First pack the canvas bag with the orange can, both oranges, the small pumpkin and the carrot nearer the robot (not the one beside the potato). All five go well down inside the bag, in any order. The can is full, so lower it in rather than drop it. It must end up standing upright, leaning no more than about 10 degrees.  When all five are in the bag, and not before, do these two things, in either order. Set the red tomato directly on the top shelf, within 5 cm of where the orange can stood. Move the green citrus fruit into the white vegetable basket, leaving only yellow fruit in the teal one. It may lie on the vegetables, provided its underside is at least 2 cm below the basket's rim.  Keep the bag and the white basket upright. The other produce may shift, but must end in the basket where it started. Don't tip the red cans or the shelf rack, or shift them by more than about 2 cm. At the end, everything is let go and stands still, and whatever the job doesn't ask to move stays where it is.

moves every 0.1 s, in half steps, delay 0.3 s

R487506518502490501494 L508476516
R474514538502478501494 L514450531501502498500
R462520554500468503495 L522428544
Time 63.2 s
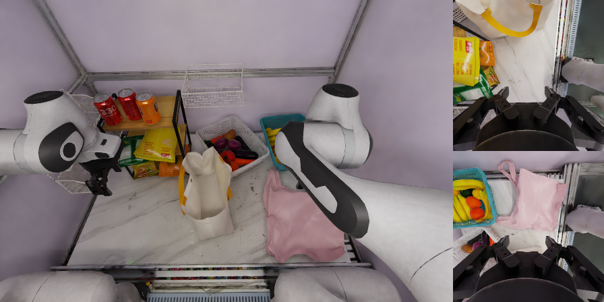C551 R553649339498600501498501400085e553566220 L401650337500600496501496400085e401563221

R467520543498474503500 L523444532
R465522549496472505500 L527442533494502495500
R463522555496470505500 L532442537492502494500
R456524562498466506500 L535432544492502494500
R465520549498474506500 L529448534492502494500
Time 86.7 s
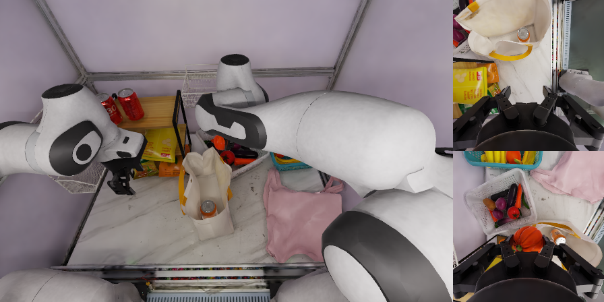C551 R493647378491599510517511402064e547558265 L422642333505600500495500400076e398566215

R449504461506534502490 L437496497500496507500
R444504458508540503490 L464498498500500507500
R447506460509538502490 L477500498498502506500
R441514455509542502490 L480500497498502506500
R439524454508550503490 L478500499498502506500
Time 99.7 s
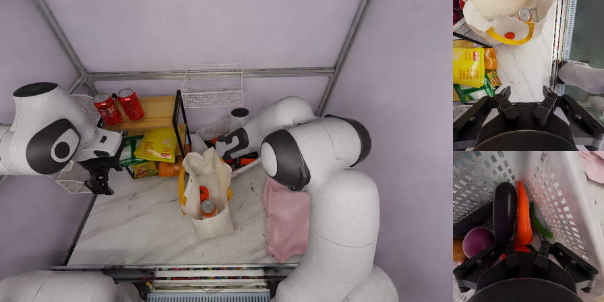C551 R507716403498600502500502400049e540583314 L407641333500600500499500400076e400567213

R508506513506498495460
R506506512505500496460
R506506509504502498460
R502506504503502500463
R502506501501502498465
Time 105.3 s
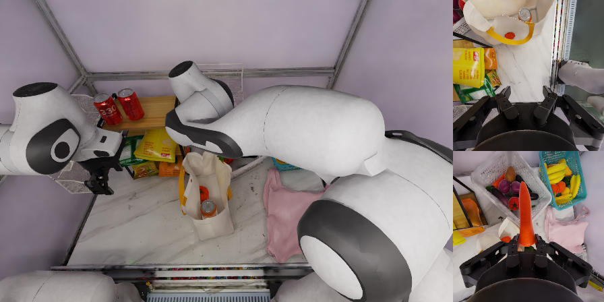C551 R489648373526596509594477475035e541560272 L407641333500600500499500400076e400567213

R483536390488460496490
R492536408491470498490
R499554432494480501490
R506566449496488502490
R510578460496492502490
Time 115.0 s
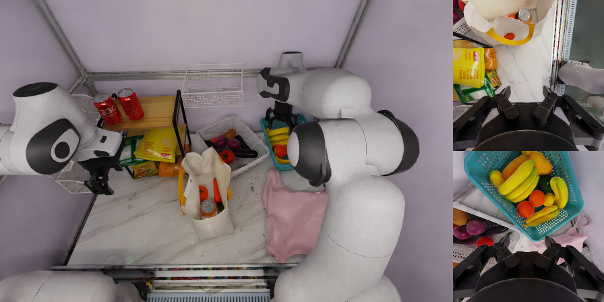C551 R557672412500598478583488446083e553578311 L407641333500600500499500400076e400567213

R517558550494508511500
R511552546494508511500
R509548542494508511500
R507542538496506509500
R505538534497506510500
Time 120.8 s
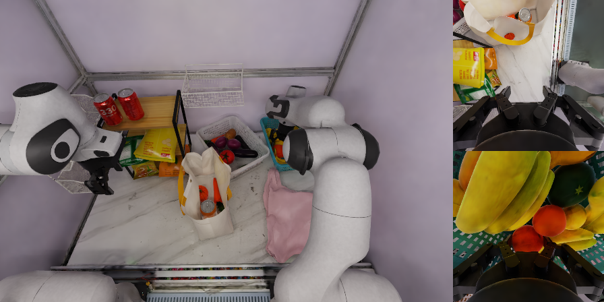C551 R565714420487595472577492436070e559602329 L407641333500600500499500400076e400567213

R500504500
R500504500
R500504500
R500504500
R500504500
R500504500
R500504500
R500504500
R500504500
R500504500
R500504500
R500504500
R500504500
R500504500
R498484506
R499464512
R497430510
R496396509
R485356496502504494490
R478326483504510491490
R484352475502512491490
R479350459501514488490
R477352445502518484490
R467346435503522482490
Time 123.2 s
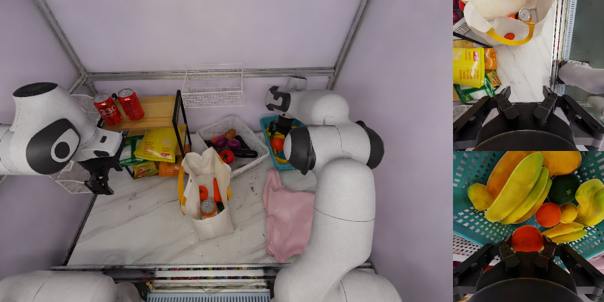C551 R561700423487596476576494435070e558597326 L407641333500600500499500400076e400567213

R476376439502518484490
R472370434504518485490
R462376421505522484490
R449372411507524480490
R441388405507524480490
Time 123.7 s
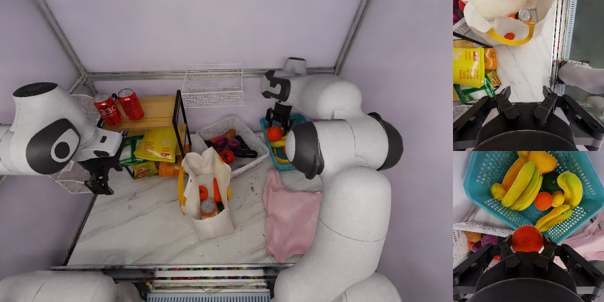C551 R554679420490598482570494429070e554583316 L407641333500600500499500400076e400567213

R437406405509522482490
R443424407509522484490
R468448426507518488490
R470458427507516488490
R467464427507516488490
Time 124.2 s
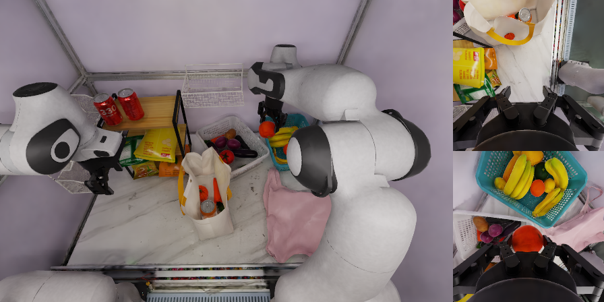C551 R541662410496599487561492422070e550572302 L407641333500600500499500400076e400567213

R453464422508518486490
R465466433508516489490
R461462433508516489490
R460462430508516489490
R455462426508518489490
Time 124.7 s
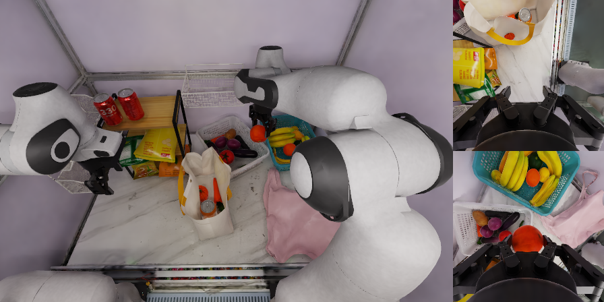C551 R530659400501600491555492417070e547566291 L407641333500600500499500400076e400567213

R470464437507516490490
R467464435508516489490
R465464433511516488490
R456464429511518488490
R469466441510516490490
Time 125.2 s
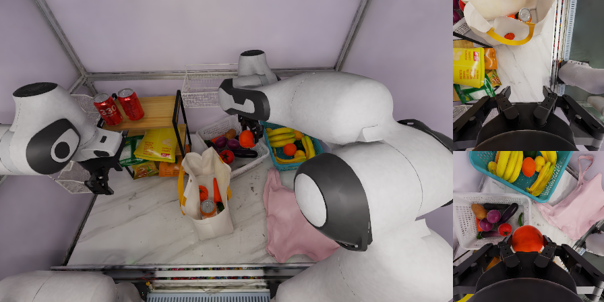C551 R518657391504600494550492414070e546562283 L407641333500600500499500400076e400567213

R466464439510516490490
R466464439510516490490
R458464433511518488490
R472468444508516489490
R469466441508516489490
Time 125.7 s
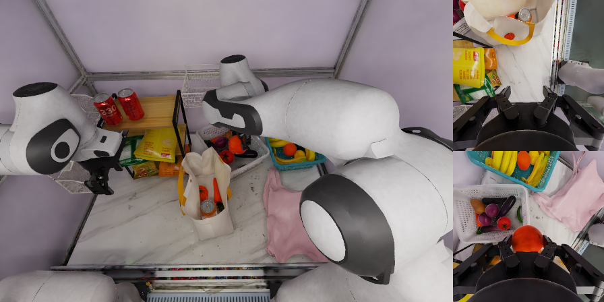C551 R507655382509600497544494411070e545560276 L407641333500600500499500400076e400567213

R467466440508518489490
R461464435510520487490
R477466445508516489490
R476480442508516489490
R476496442510518487490
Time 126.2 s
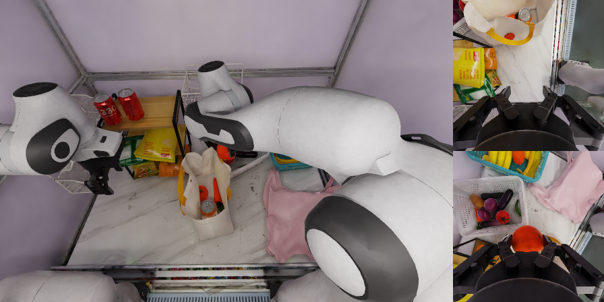C551 R495653373512599501538496408070e544559271 L407641333500600500499500400076e400567213

R473508440509520484490
R480532450508518489490
R491552466506514492490
R503570482506510495490
R515552496504508495490
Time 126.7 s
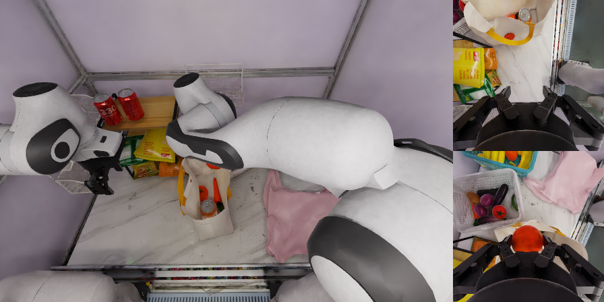C551 R485655363517598504532498405070e542559268 L407641333500600500499500400076e400567213

R516556502504508495490
R516560505504508495490
R515570506505508496490
R516552505505508496490
R516556505505508496490
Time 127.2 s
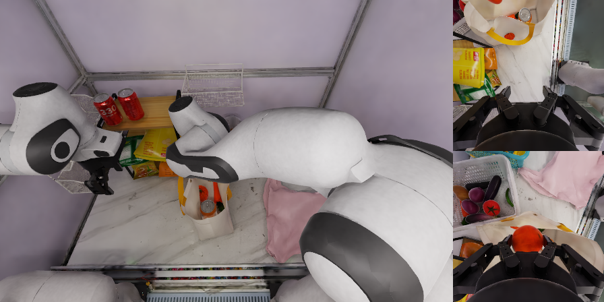C551 R482669359519598504530498405070e540560271 L407641333500600500499500400076e400567213

R515560506505506496490
R516568509505506496490
R516552509504506495490
R517550510502508497490
R518542513502508497490
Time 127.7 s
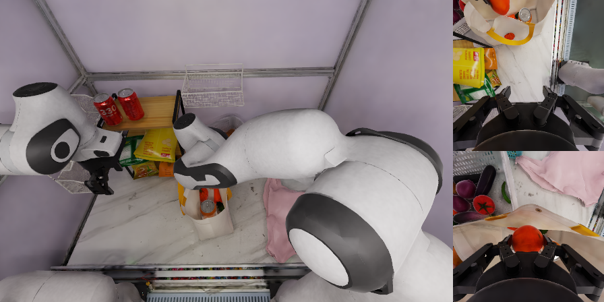C551 R482683359519598505530499405070e538562277 L407641333500600500499500400076e400567213

R518538516505508496490
R520532517505508496490
R519518514505508496490
R519512514505508496490
R520506517505508496490
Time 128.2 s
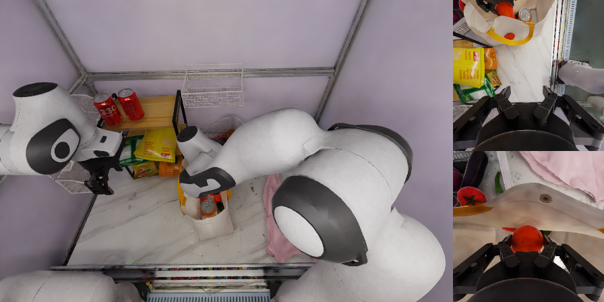C551 R482695358519598504531498405070e535564284 L407641333500600500499500400076e400567213

R520504517506506495490
R521506516506506495490
R521506516505508496490
R519506514505508496490
R521506516505508496490
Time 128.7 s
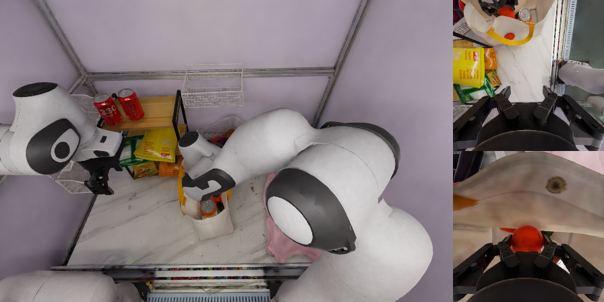C551 R482700358518598504530498405070e534566287 L407641333500600500499500400076e400567213

R521506516504508495490
R522506514504506495490
R522506514504506495516
R522506514504506495516
R522506514504508495516
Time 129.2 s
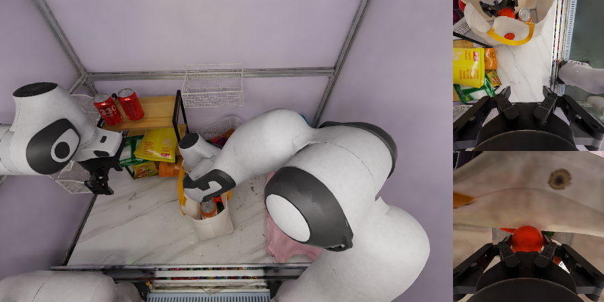C551 R482701358518598504530499405070e534566288 L407641333500600500499500400076e400567213

R522504514504508495510
R516496512504506495500
R507488508
R499486504
R496486502
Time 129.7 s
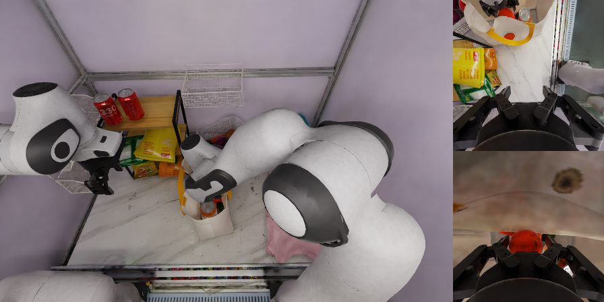C551 R484704359520598504528498404085e533567289 L407641333500600500499500400076e400567213

R499486502
R502488501
R504492501
R506494499
R504498498
